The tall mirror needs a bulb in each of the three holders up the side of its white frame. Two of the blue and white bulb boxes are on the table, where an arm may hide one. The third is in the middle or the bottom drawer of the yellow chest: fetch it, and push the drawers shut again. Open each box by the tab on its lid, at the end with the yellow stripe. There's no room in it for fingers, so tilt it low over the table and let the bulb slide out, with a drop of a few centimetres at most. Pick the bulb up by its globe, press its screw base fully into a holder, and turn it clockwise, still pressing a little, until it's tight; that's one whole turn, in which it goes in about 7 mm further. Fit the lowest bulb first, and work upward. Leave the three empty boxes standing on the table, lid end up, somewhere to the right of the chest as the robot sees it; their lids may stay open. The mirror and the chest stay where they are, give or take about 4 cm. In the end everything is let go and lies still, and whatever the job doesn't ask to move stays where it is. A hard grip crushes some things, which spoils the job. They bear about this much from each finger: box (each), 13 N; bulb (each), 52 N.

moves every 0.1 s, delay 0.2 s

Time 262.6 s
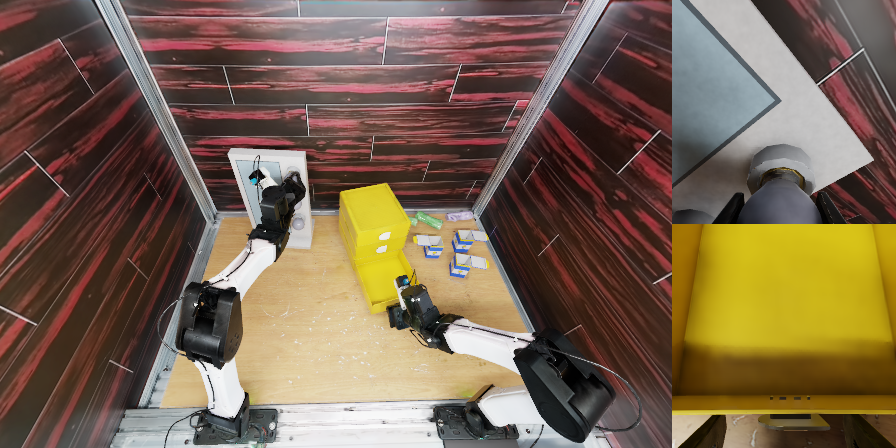C549 R549709346482576562596500528068 L466632414509499600550413495041

L500498501491502414500
L500499501493501437500
L500499501496500460500
L500499501498500478500
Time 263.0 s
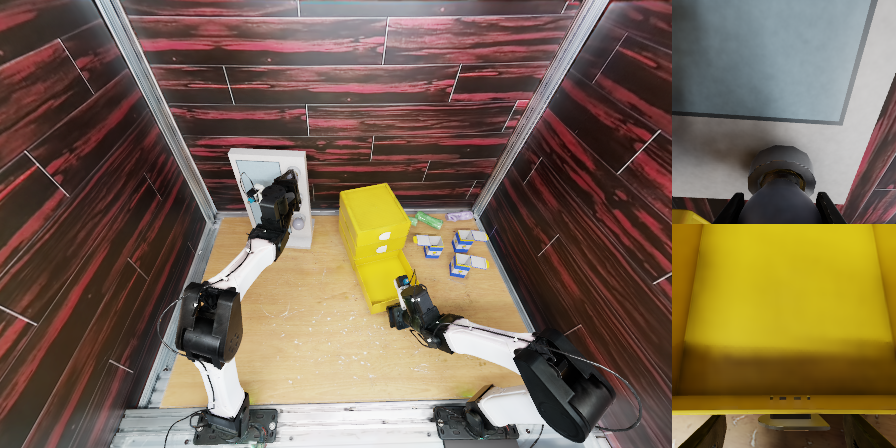C549 R549709346482576562596500528068 L465632415509499600477403502041

L499499501499500488500
L500499501499500493500
L500500501499499496500
hold
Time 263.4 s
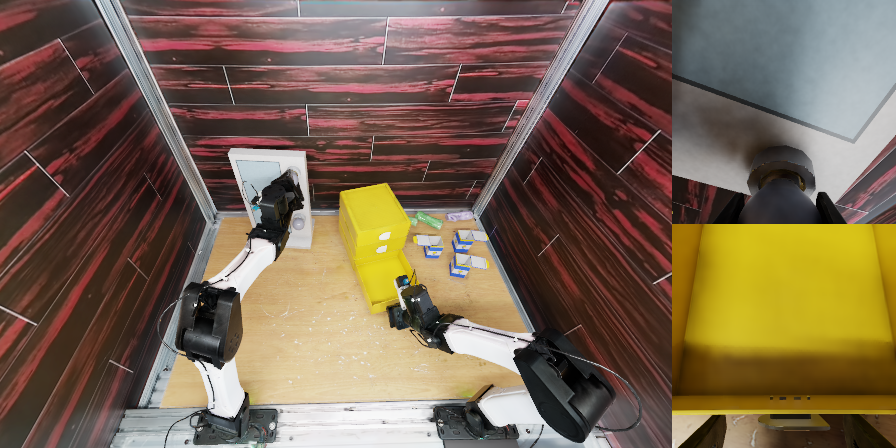C549 R549709346482576562596500528068 L465632415509499600461408503041

hold
hold
hold
L500500500502499522500
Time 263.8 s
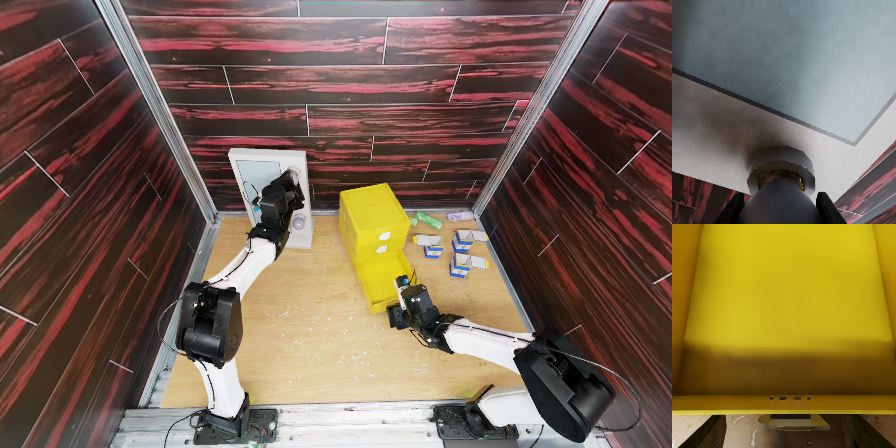C549 R549709346482576562596500528068 L465632415509500600459409504041

L500500500504499543500
L499501501506498562500
L500501501507498572500
L500501501507498577500
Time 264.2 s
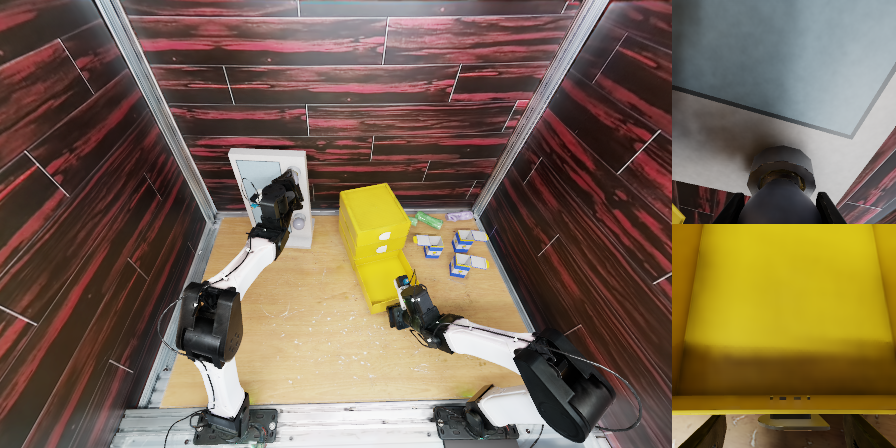C549 R549709346482576562596500528068 L465632415509500600484401502041

L500501501508498580500
L499501501508498581500
L499501501508498582500
L500501501508498582500
